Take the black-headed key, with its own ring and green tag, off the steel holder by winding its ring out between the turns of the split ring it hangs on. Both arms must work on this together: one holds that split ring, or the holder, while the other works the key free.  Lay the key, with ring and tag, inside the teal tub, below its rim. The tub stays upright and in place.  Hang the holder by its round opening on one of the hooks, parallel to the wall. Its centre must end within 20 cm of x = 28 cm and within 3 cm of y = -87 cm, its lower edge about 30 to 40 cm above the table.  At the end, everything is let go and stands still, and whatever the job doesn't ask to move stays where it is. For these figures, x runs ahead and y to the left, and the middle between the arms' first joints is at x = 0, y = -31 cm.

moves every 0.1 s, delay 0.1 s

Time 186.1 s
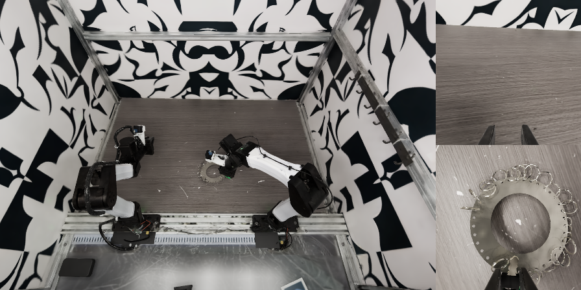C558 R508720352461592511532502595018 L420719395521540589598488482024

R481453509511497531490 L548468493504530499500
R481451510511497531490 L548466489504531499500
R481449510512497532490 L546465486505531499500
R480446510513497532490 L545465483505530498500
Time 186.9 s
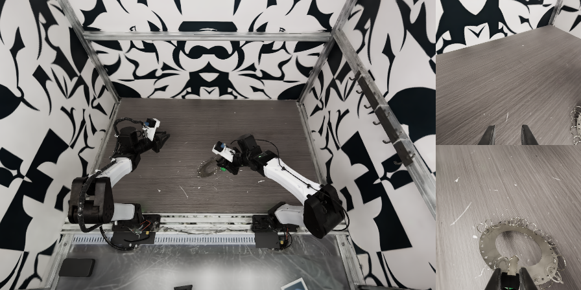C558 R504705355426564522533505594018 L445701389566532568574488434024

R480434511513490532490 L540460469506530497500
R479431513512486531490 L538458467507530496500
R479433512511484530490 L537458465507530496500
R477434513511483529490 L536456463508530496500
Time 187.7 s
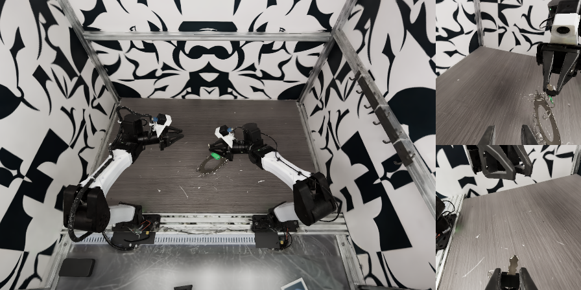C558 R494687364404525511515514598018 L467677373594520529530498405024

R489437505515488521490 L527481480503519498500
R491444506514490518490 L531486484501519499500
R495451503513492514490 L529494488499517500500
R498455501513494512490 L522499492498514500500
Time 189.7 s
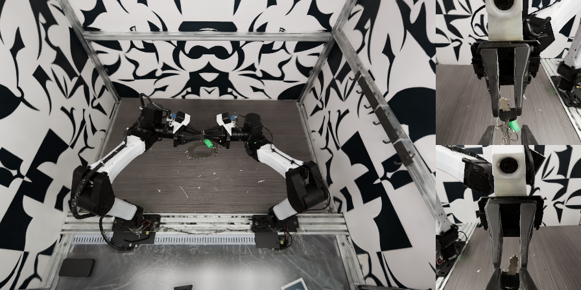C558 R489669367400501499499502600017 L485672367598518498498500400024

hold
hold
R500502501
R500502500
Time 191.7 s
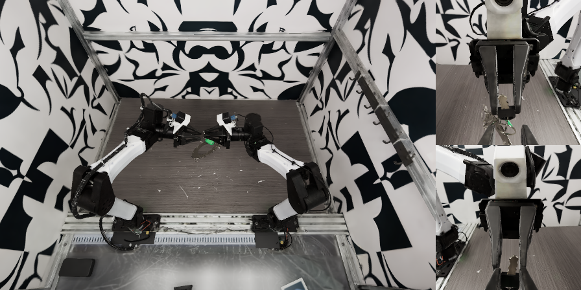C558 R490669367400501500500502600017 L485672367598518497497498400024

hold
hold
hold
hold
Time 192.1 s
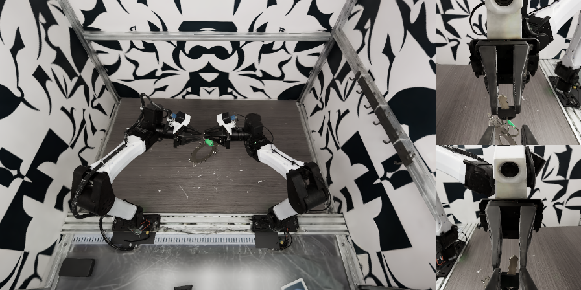C558 R490669367400501500500502600017 L485672367598518497497498400024

hold
hold
hold
hold
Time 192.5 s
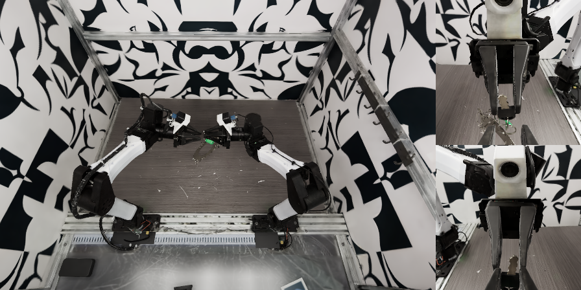C558 R490669367400501500500502600017 L485672367598518497497498400024

hold
hold
hold
hold
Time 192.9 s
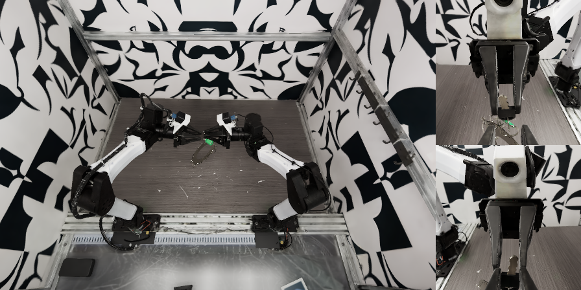C558 R490669367400501500500502600017 L485672367598518497497499400024

hold
hold
hold
hold
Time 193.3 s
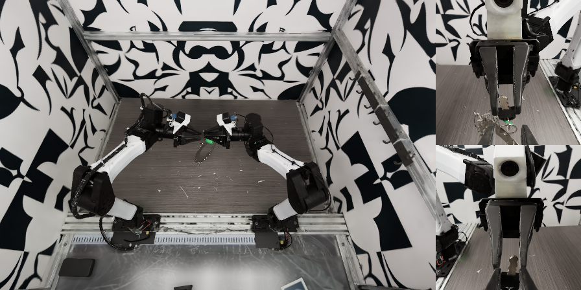C558 R490669367400501500500502600017 L485672367598518497497499400024

hold
hold
hold
hold
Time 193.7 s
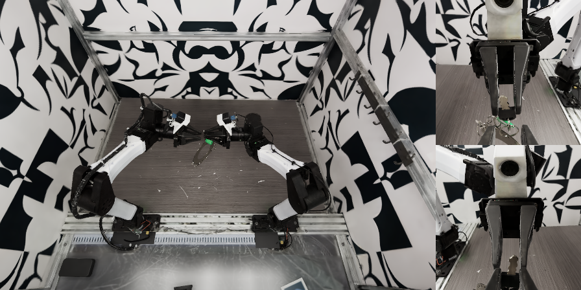C558 R490669367400501500500502600017 L485672367598518497497499400024

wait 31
L501505500500500500493
L503508501500500500493
L504511501
L504515500
L503517500
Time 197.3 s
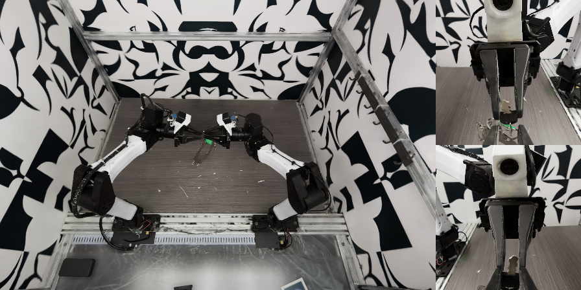C558 R490669367400501500500502600017 L486672367598517497497501400018

L505516499497500501500
L507514499497500501500
L506513498497500501500
L503512499497499501500
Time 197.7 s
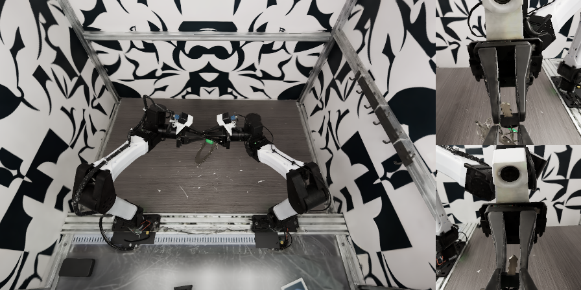C558 R490669367400501500500502600017 L488673367598517496496502400018

L500512499497499501500
L499512499496499502500
L499512499497499502500
L499512499496499502500
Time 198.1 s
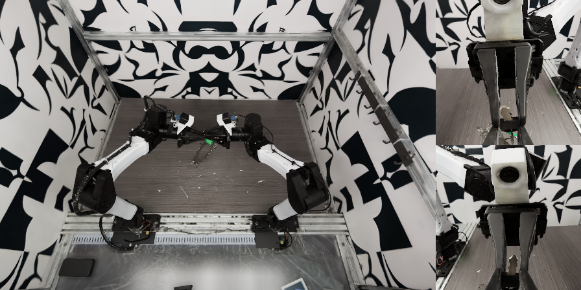C558 R490669367400501500500502600017 L489673367599517497496502400018

L499511498496499501500
L500508498
L500503499
hold
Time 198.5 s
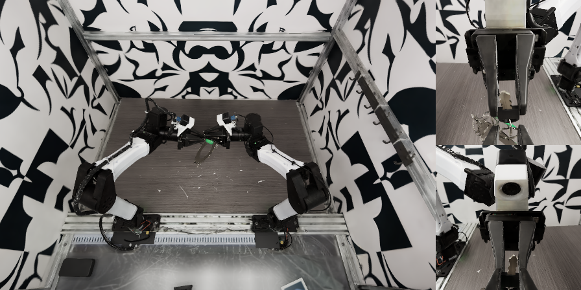C558 R490669367400501500500502600017 L488677367598518497497498400018

L500497500
L500498500
hold
hold
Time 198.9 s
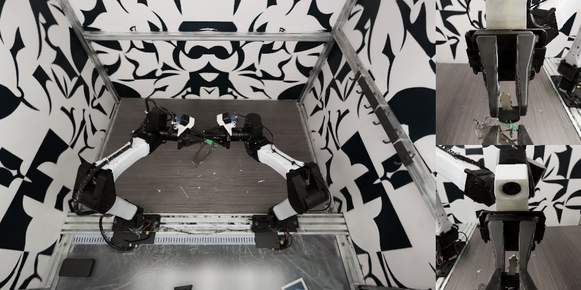C558 R490669367400501500500502600017 L488677367598518497497498400018

hold
hold
hold
hold
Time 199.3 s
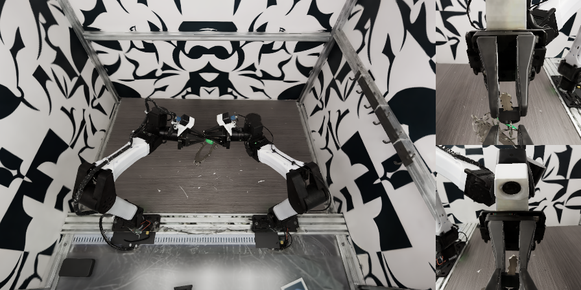C558 R490669367400501500500502600017 L488676367598518497497499400018

hold
hold
hold
hold
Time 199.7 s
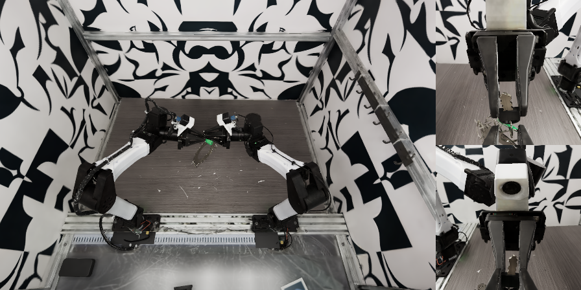C558 R490669367400501500500502600017 L488676367598518497497499400018

hold
hold
hold
hold
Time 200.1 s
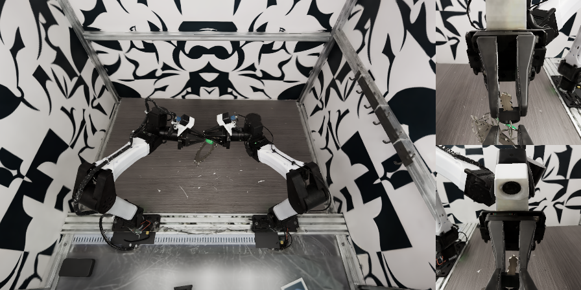C558 R490669367400501500500502600017 L488676367598518497497499400018

hold
hold
hold
hold
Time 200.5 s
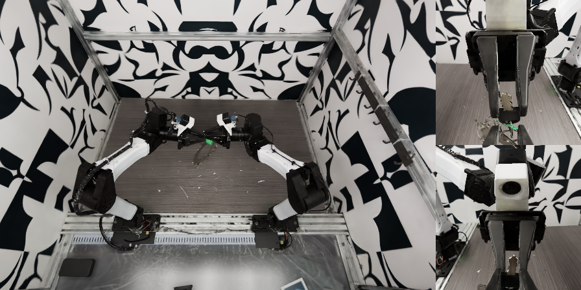C558 R490669367400501500500502600017 L488676367598518497497499400018

hold
hold
hold
hold
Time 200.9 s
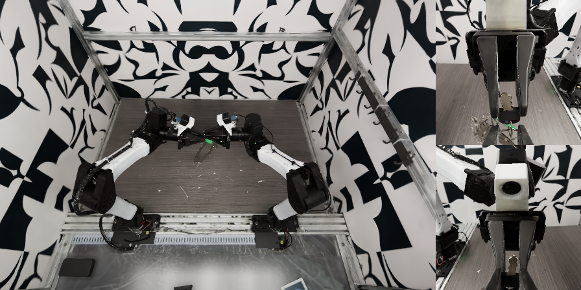C558 R490669367400501500500502600017 L488676367598518497497499400018

hold
hold
hold
hold
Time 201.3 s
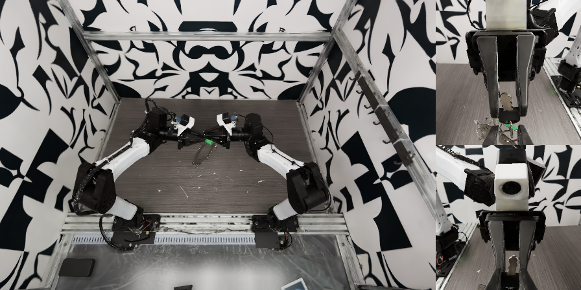C558 R490669367400501500500502600017 L488676367598518497497499400018

hold
hold
hold
hold
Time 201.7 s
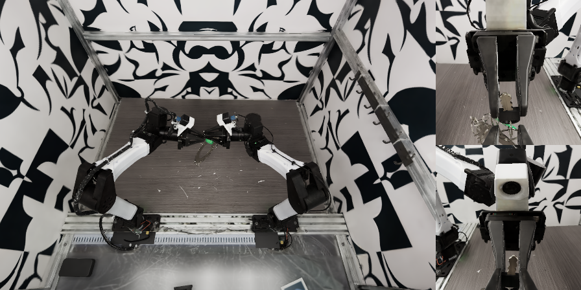C558 R490669367400501500500502600017 L488676367598518497497499400018

hold
hold
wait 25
L500500499500500500492
L501499498500500500492
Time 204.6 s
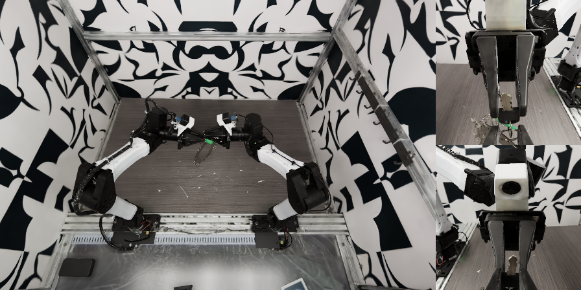C558 R490669367400501500500502600017 L488676367598518497497499400016

L501499499501500500494
hold
L500499500
L500498500
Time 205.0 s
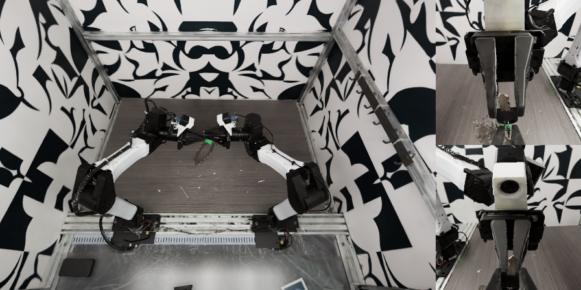C558 R490669367400501500500502600017 L488676367598518497497499400007

L500496500
L501494500
L501494500
L501493501
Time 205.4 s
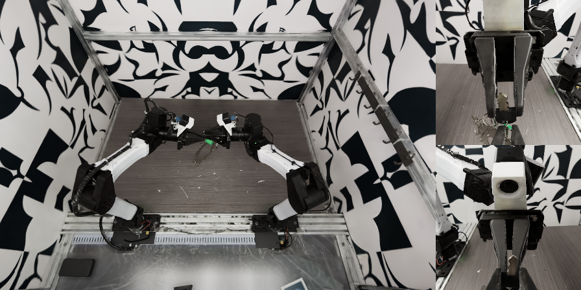C558 R490669367400501500500502600017 L488676366598518497497498400007

L501493501
L501493502
L501493502
L502493502
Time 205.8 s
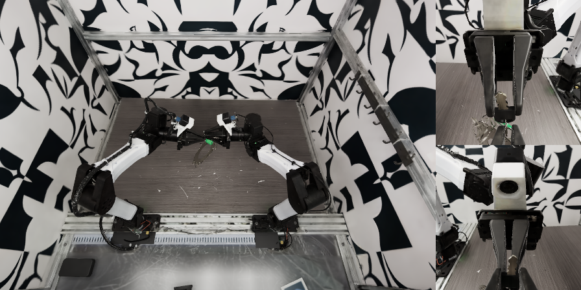C558 R490669367400501500500502600017 L488676366598518497497497400007

L501492502
L501493502
L501496501
hold
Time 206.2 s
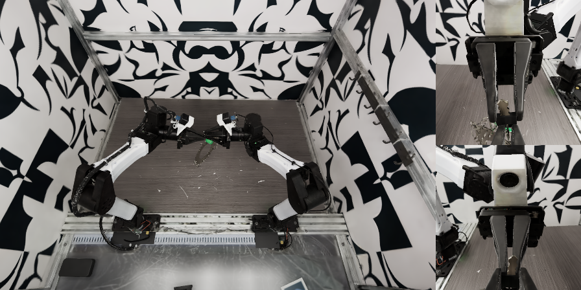C558 R490669367400501500500502600017 L488674367598518497497499400007

hold
hold
hold
hold
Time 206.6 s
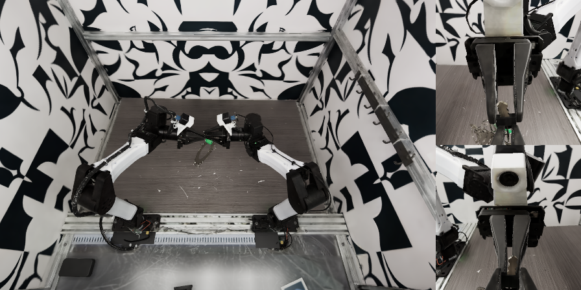C558 R490669367400501500500502600017 L488674367598518497497499400007

hold
hold
hold
hold
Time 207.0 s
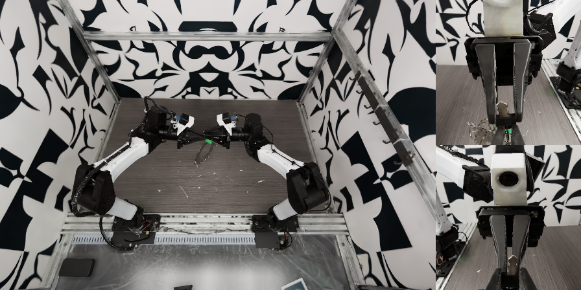C558 R490669367400501500500502600017 L488674367598518497497499400007

hold
hold
hold
hold
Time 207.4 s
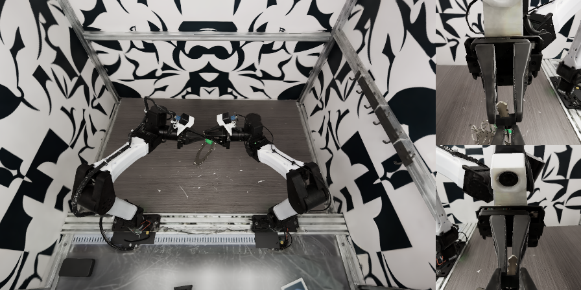C558 R490669367400501500500502600017 L488674367598518497497499400007

hold
hold
hold
hold
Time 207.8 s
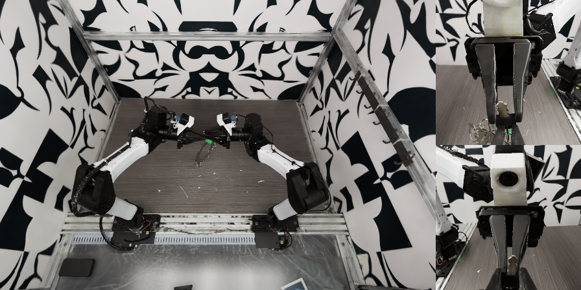C558 R490669367400501500500502600017 L488674367598518497497499400007

hold
hold
hold
hold
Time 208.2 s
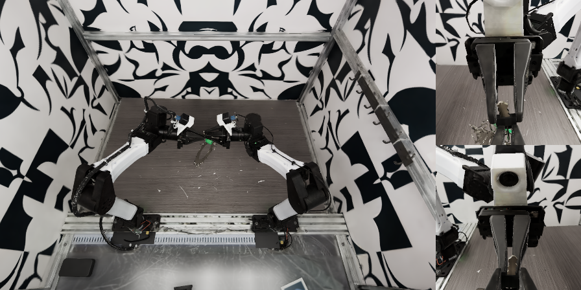C558 R490669367400501500500502600017 L488674367598518497497499400007

hold
hold
hold
hold
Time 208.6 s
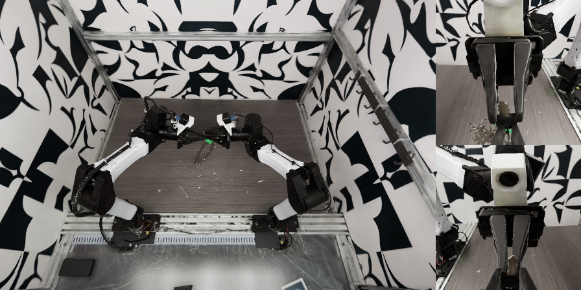C558 R490669367400501500500502600017 L488674367598518497497499400007

hold
hold
hold
hold
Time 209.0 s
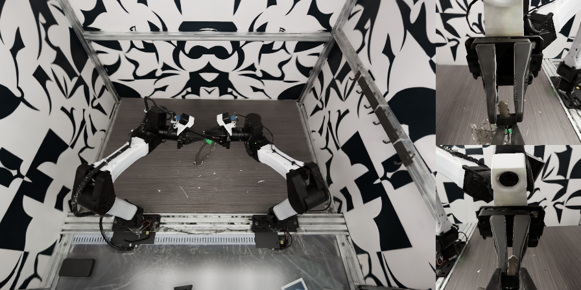C558 R490669367400501500500502600017 L488674367598518497497499400007

hold
hold
hold
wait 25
L500501500500500500493
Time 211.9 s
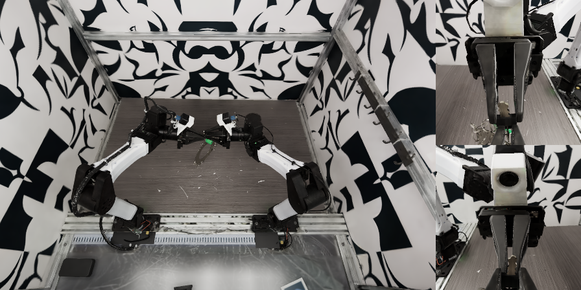C558 R490669367400501500500502600017 L488674367598518497497499400007

L500501500499500500493
hold
hold
hold
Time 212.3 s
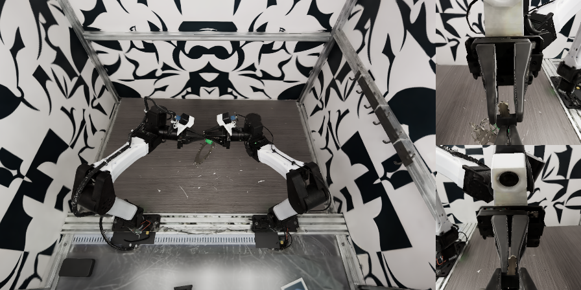C558 R490669367400501500500502600017 L488674367598518497497499400003

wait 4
R501500500500500507490
R503500501500500514490
R504500501500500520490
R505500502499499523490
R506499501498499517514
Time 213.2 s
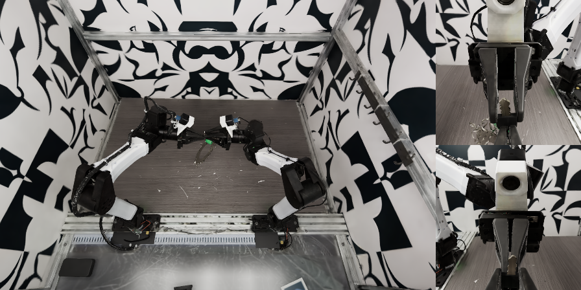C558 R490669367401489499499500600017 L488674367598518497498499400003

R506498501497500511513
R507498501497501505511
R507501504496502503500
R514504507494506494500
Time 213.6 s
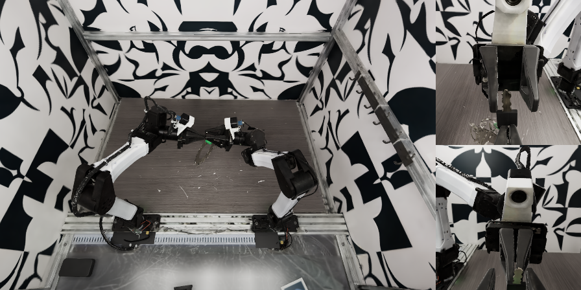C558 R491667366403477497497497600028 L488675367598518498498498400003

R521503508493510486500
R520503506493514482471
R513507504493516481471
R502525506489520485489
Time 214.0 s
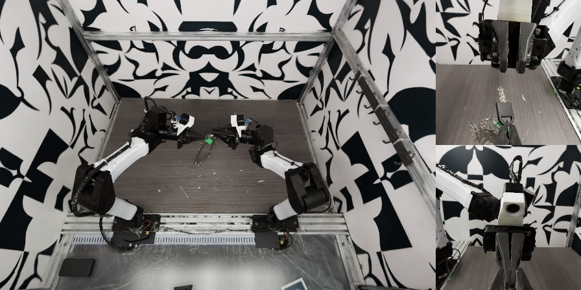C558 R498660365401484506507493600006 L488674367598518498498499400003

R498537511486525488500
R495541507487528491500 L500501500500499500498
R497540504489530492500 L500501500500496501499
R499534503491532494500 L500502500500494501499
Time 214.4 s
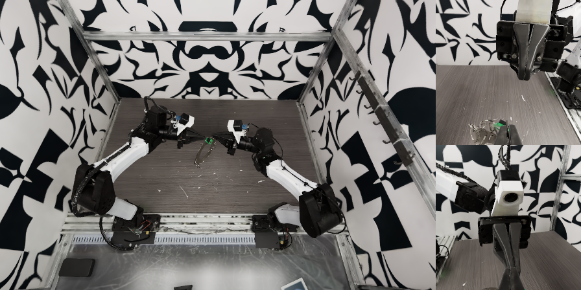C558 R497664362403493525525498597000 L489674367598517497497499400002

R501532504493533494500 L499502500500493501499
R502531506494534495500 L500499500501492501499
R504530508495535495500 L499496501502491500499
R506527511496536495500 L500496502502490500499
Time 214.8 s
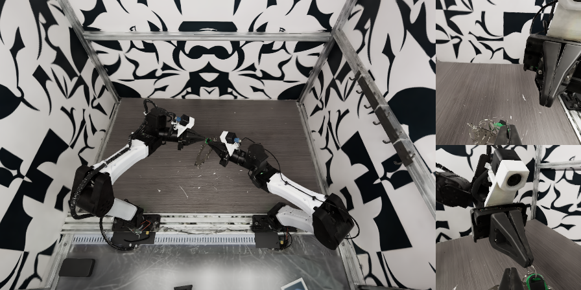C558 R494671357412497548548501588000 L489675366598518501501497400002

R508523513497536495500 L499497502502490500499
R509519515498537496500 L499497503502490501499
R509519515498537497500 L499497504502489501499
R508519514499536498500 L499496504502489500499
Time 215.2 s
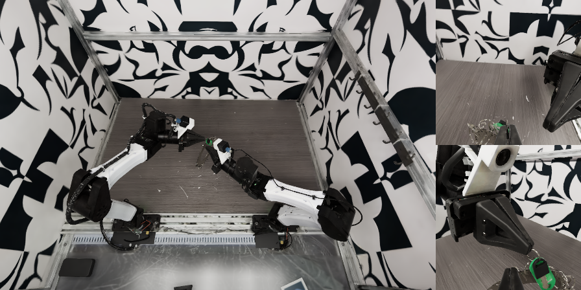C558 R492676356428501570570500572000 L489675366598518507507497400002

R509512513500536500500 L499497504502489500499
R509504512502536501500 L499497504502491500499
R508497511502535503500 L499496505503493500499
R508491509503526504500 L498496504503495500499
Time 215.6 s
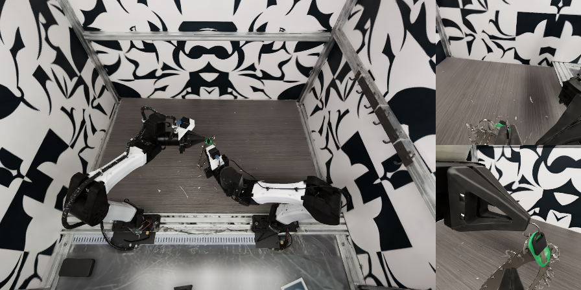C558 R491684357452506587587495548000 L489676366597519513513497401002

R508492508502525505500 L498496504503496500499
R506496505502524504500 L498496503503496500499
R501499503501521502500 L499497502502497500499
R500502502501521501500 L499498501
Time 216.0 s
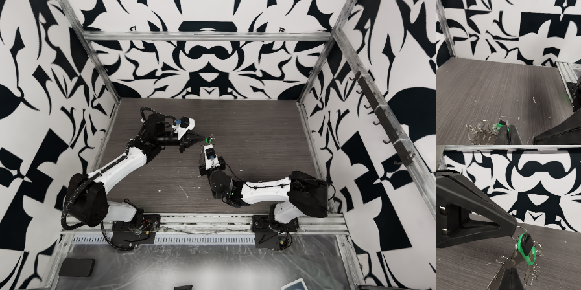C558 R491682358472502596596497528000 L488675366597519516516498401002

R501502502500523501500
R499502502500520501500
R501503500500514500500
R504503500500509499500
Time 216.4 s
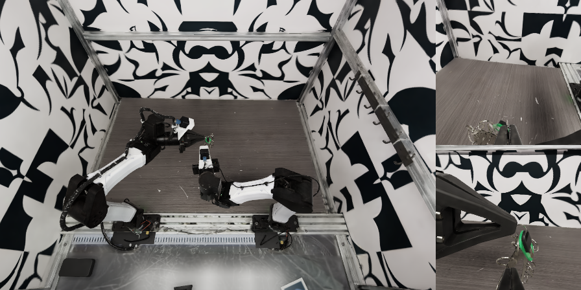C558 R490682359490501600600499510000 L488675367597519517518499402002

R502503500500505498500
R499504500500503497500
R497505499499501497500
R496505499
